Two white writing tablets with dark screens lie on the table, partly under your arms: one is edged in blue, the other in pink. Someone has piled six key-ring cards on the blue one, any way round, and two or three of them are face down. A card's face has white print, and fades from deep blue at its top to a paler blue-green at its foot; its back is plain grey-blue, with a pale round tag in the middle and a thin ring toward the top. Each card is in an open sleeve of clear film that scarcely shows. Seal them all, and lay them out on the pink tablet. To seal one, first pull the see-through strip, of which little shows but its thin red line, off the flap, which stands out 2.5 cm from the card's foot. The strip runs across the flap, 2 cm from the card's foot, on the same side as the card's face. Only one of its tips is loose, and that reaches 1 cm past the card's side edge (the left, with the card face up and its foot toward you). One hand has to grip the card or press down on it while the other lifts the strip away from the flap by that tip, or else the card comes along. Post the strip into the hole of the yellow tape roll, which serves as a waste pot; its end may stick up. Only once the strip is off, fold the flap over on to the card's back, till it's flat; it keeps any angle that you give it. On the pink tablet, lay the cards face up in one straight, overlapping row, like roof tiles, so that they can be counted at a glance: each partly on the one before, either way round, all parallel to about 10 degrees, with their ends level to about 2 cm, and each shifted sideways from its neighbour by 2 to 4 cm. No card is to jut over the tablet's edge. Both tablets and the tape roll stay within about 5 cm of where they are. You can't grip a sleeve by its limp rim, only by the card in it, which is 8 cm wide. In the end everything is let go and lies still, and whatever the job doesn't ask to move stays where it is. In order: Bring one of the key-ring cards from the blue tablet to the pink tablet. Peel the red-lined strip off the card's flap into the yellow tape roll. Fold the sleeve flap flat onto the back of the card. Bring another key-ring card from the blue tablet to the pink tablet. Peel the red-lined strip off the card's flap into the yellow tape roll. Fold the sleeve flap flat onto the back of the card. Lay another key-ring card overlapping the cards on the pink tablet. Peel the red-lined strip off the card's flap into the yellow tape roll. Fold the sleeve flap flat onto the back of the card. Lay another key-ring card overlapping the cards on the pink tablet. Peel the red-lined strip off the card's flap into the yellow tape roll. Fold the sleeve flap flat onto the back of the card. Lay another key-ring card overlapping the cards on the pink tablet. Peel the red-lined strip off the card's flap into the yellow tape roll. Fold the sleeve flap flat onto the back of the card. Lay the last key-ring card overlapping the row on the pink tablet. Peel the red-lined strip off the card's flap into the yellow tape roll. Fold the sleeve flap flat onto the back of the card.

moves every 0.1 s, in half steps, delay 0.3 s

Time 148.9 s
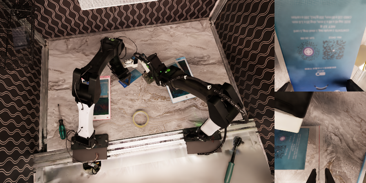C572 R504711347467583544579499562013 L475715336529587460555450433075

hold
hold
hold
hold
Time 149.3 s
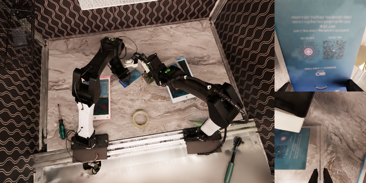C572 R504711347467583544579499562010 L475715336529587460555451433075

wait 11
R502490514501504506500
R501480531502506514500
R501474541502510527500
R504468551500516536500
R514468551494522538500
